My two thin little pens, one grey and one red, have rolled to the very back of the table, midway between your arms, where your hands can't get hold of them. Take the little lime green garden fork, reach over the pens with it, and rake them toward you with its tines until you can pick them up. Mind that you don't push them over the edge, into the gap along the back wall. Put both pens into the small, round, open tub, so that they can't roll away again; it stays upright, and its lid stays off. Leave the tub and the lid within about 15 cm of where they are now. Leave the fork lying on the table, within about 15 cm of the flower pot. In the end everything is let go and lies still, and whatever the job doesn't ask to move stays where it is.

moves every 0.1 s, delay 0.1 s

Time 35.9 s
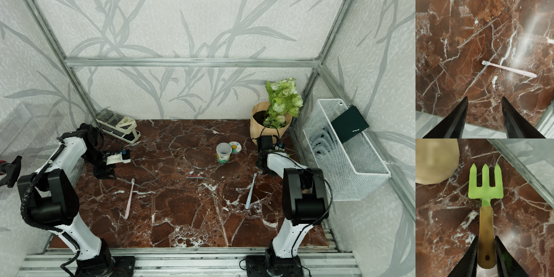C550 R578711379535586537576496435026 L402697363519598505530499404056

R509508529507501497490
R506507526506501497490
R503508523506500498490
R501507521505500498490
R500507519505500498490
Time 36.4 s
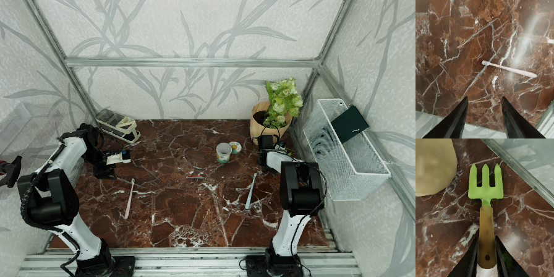C550 R581715384538584538574497433026 L402697363519598505530499404056

R500506516504499498490
R498506516504499498490
R497507516504499498490
R497508514504499498490
R498508513503499499490
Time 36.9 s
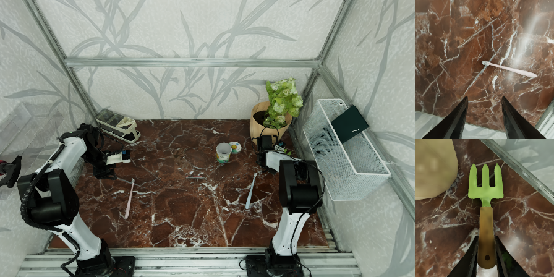C550 R582717386540583540574497432026 L402697363519598505530499404056

R498507512503499499490
R497507511
R497507510
R497506509502499499523
R497505509502499499523
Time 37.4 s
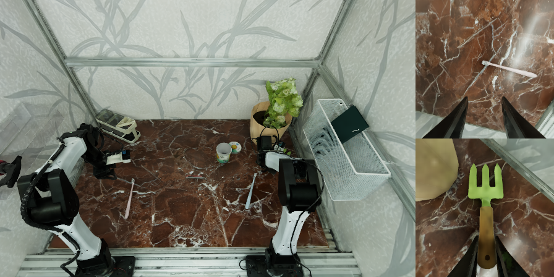C550 R582718387540582540574498432027 L402697363519598505530499404056

R497505509502499499520
R497505507
R496503505
R497499504
R498498504
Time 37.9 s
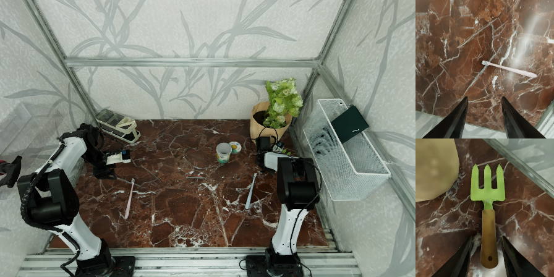C550 R582720388541581542574498433047 L402697363519598505530499404056

R500498502
hold
hold
R500501498
R500502498
R500501498
R500501498
R500501498
R500501498
hold
R500501499
R500501499
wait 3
R499493498
R497485496
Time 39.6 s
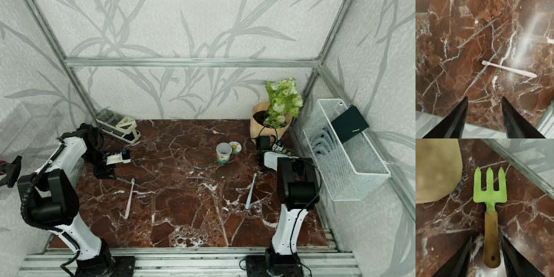C550 R581719389540581542574498433047 L402697363519598505530499404056

R491475494499497500500
R485464493500494499500
R476457493501488499500
R471457491500483499500
R466465487498479499500
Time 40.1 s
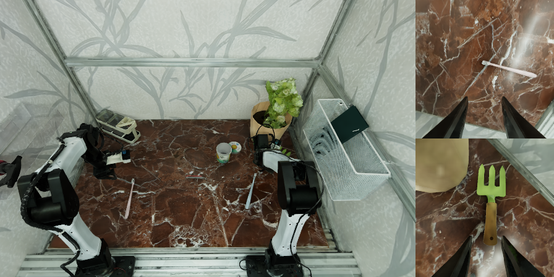C550 R577713386538582542579495439047 L402697363519598505530499404056

R462474482494476499500
R460482478492474498500
R459485478492472498500
R459487478492472498500
R459486480492472499500
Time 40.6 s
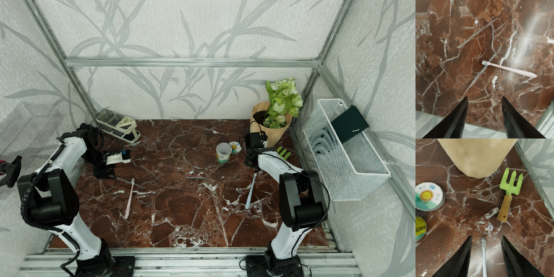C550 R561703380526585546594488469047 L402697363519598505530499404056

R459487482492472499500
R459487483493473499500
R459485486494473499490
R457482489495472500490
R457482491495472501493
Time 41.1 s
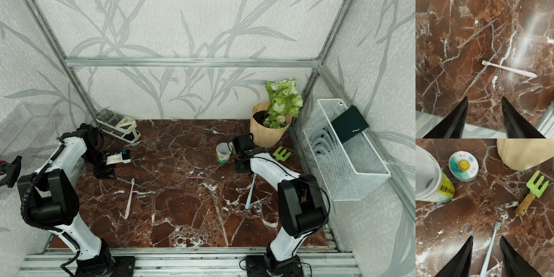C550 R548702375515589543599483501041 L402697363519598505530499404056

R458483491495472501500
R458487491494472500500
R457491491493472500500
R457496492492472499500
R457501491491472499500
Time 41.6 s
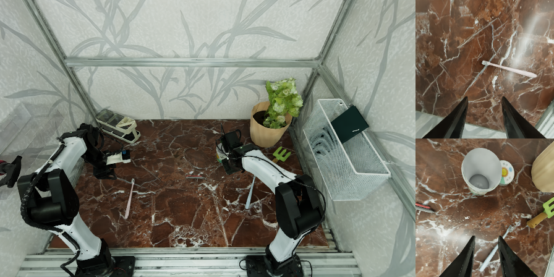C550 R532697373502592540592483535037 L402697363519598505530499404056

R458504491491472499500
R458503492491472499500
R458504494491472499500
R458505494491472499500
R458507494491472499500
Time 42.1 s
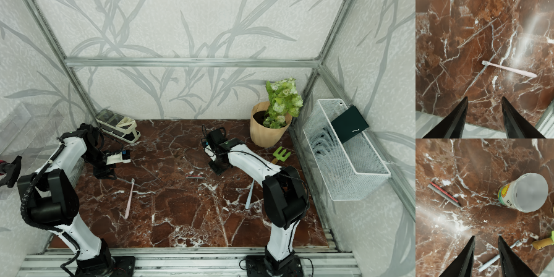C550 R515699373493595529572484568037 L402697363519598505530499404056

R459508493490472499500
R458509494490472499500
R459510495490472499500
R460511494489471499500
R460513494489471499500
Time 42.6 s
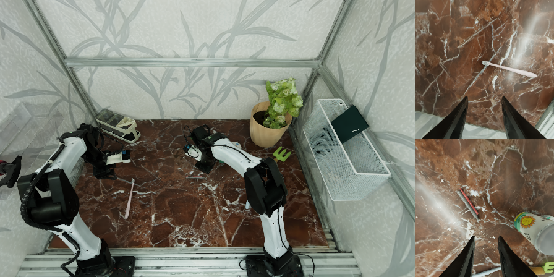C550 R501702376489598519548489587037 L402697363519598505530499404056

R463513494489472499500
R467514492489475499500
R475511490490479499500
R481511489490483499500
R486510489491486499500
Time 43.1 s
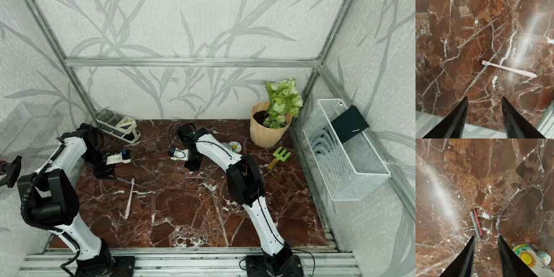C550 R487707379487599508519494598037 L402697363519598505530499404056

R487509490492488500500
R489509489492490500500
R491507489493492500500
R492507489493494501500
R493508489493495501500
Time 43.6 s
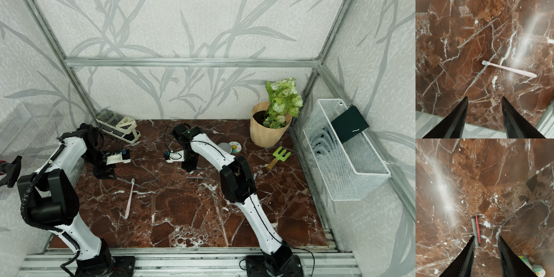C550 R482710380489599503507498600037 L402697363519598505530499404056

R493510490494495501500
R493510491494495501500
R494507490495496501500
R494504491495498502500
R495502491495499502500
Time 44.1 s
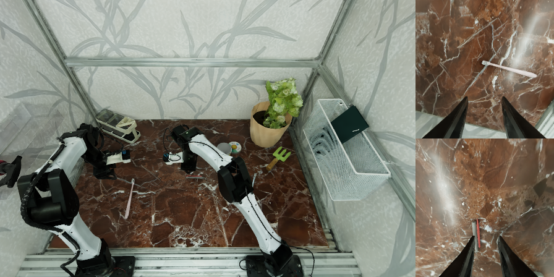C550 R481713380489599501503500600037 L402697363519598505530499404056

R496502491495499502500
R496502491495499502500
R496502491495499501500
R497502492496499501500
R498502494
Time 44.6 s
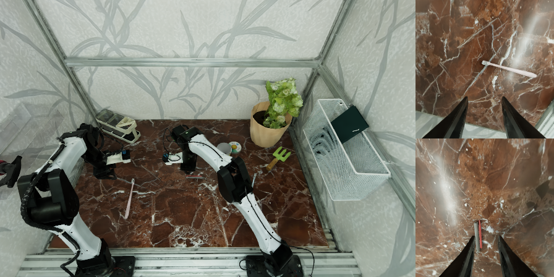C550 R480713379488599498503502600037 L402697363519598505530499404056

R499501496
R501501498
R502501499
hold
hold
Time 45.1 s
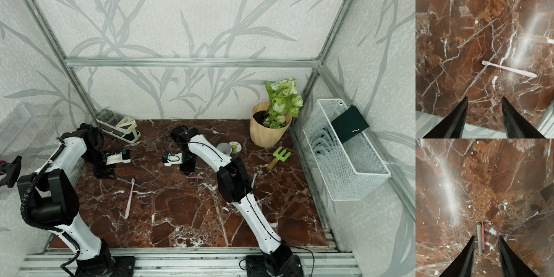C550 R480713377488599497502504600037 L402697363519598505530499404056

hold
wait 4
R497500501
R495502500501500502500
R494502501
R492502500501500502491
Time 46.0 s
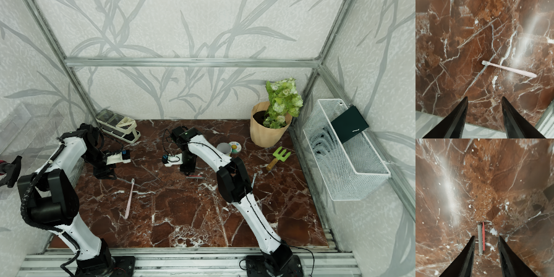C550 R480714377488599496502505600037 L402697363519598505530499404056

R488498502502500504491
R486499501502500504495
R485501501501500504494
R485502501501501504494
R486503502501501504500
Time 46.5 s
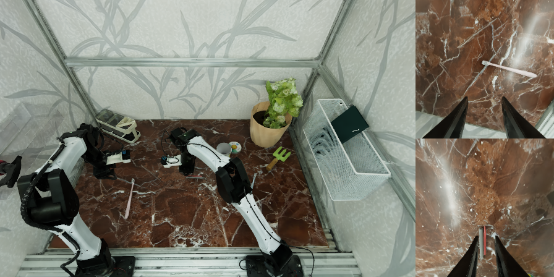C550 R478715376487599496501504600024 L402697363519598505530499404056

R486504502501501505494
R485504502501501505495
R485505501501502504500
R487508500500502503500
R489510500500502503500
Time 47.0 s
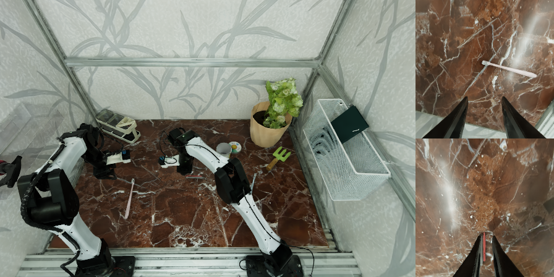C550 R475716376483599497500503600018 L402697363519598505530499404056

R491510501499502503500
R494511501
R494510502
R495510502
R495510502
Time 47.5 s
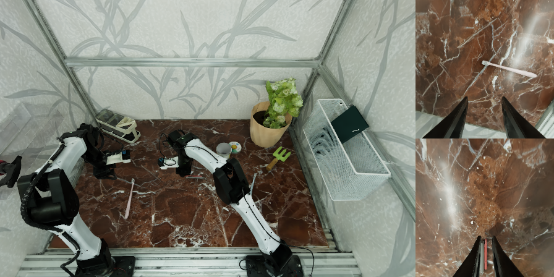C550 R474718376483598496500504600018 L402697363519598505530499404056

R496512502
R496512501
R496511502
R496511502
R496511502
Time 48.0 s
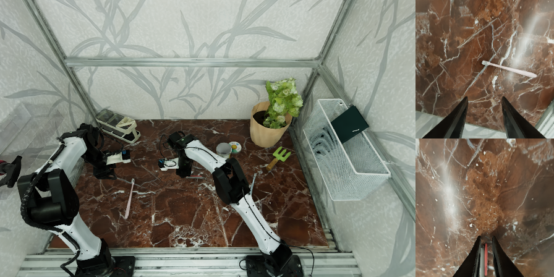C550 R474721376482598496500504600018 L402697363519598505530499404056

R496512501
R500500500500500500500
hold
R500499500
hold
R499499502501500499500
R499498503501501498500
R499497505501501496500
R499497506501501495500
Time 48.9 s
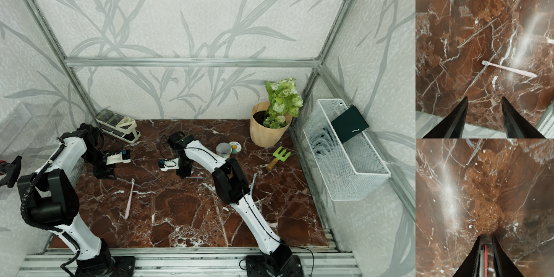C550 R474721376483598496500504600018 L402697363519598505530499404056

R504499504501501493500
R510501500500501492500
R515502498499501491500
R516502499500501491500
R516502500500501492500
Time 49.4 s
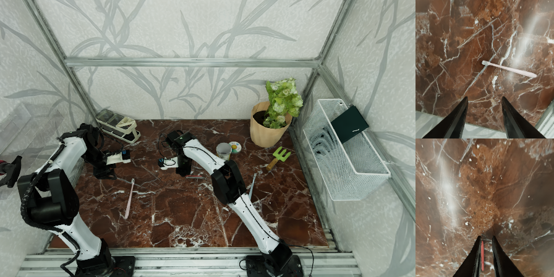C550 R475720377489599496500504600018 L402697363519598505530499404056

R517502501501501492500
R518502502501501492500
R519502502501501492500
R515499502501501494500
R513497502501500494500
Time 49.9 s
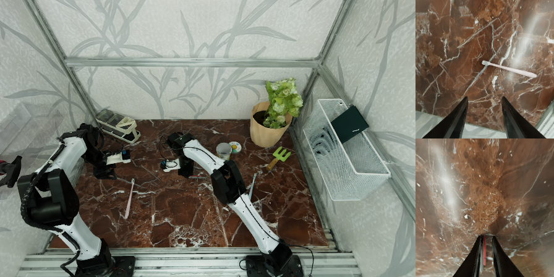C550 R479722376496600496501504600018 L402697363519598505530499404056

R516497501501501493500
R517497501501501493500
R513497502501501495500
R513497502501501495500
R512498502501501496500
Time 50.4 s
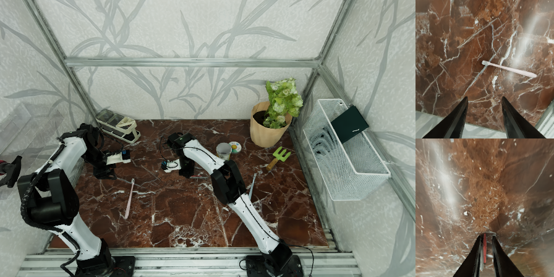C550 R480722376499600496500504600018 L402697363519598505530499404056

R512499502501501496500
R512501502500501496500
R511503502500501496500
R511503502500501496500
R511503502500501496500
R511503502500501496500
R511503502500501496500
R511503502500501496500
R511503502500501496500
R511503502500501496500
R511503502500501496500
R511503502500502496483
R511503502500502496483
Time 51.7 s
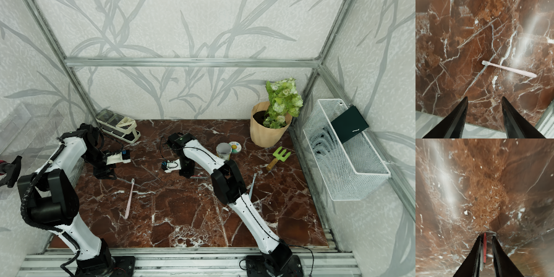C550 R481722377499600497500503600012 L402697363519598505530499404056

R510502500499502496495
R509503499499501497500
R509502499499501497500
R509502499499501497500
R507502500499501497497
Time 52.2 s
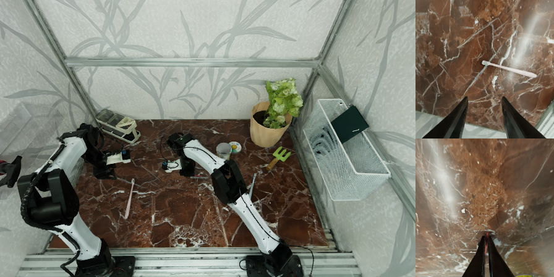C550 R481722377500600498500502600005 L402697363519598505530499404056

R507502500499501497497
R507502499499501497497
R506502500
R502502500
R501502500
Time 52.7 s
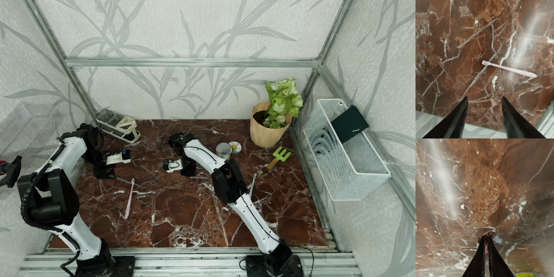C550 R483722377502600497500503600005 L402697363519598505530499404056

R501502500
R501502500
R501502500
R501502500
R501502500
R501502500
R502495501500501500497
R502487502
R505476504501503504497
R504465505503505508497
R507452507506507515497
R508439510509510520497
